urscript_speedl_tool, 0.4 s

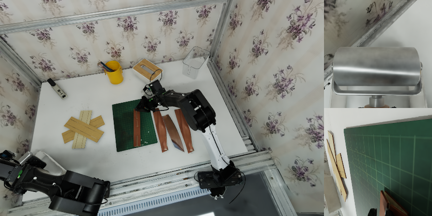R -151 853 491, -83 56 -7, 56 83 7, 7. L -582 774 161, -55 75 36, 56 1 83, 22. Camera 877, -1 86 51, 100 1 0

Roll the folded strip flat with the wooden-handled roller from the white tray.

speedl(in_tool([0.000, 0.000, 0.000, 0.00, 0.00, 0.00]), a=5) # right
rq_move(235) # right
speedl(in_tool([0.048, 0.181, -0.054, -0.17, -0.26, 0.25]), a=5) # left
rq_move(255) # left
